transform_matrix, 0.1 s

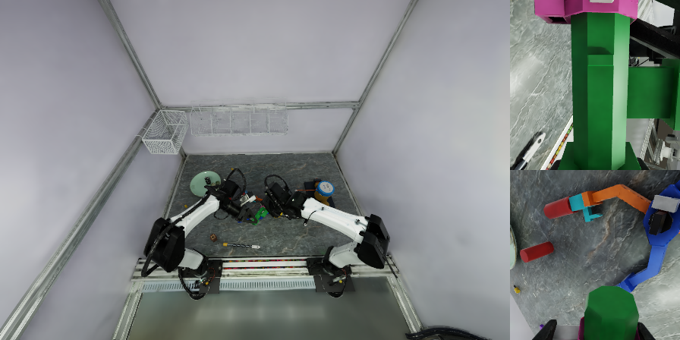R 247 -10 159, 40 40 -82, -53 -63 -56, 47. L 171 54 152, -31 -78 -54, -36 -42 83, 39. Camera -108 38 889, 62 0 -78, -2 -100 -1
right matrix: 0.748 -0.529 0.401 0.247 -0.662 -0.635 0.399 -0.010 0.043 -0.564 -0.825 0.159; gripper: 0.047
left matrix: 0.877 -0.364 -0.313 0.171 -0.456 -0.424 -0.782 0.054 0.152 0.829 -0.538 0.152; gripper: 0.039

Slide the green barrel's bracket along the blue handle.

right matrix: 0.748 -0.529 0.401 0.247 -0.662 -0.635 0.399 -0.011 0.043 -0.564 -0.825 0.159; gripper: 0.003
left gripper: 0.000
